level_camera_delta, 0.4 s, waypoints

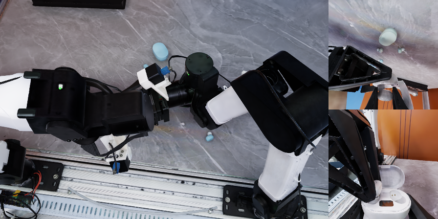R -84 568 272, -96 3 -26, -26 6 96, 59. L -89 536 251, 17 83 53, -97 23 -6, 19. Camera 701, 0 91 42, 100 0 0

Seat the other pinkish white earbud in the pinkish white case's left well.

R500500500500500500487 L500500500500500501515
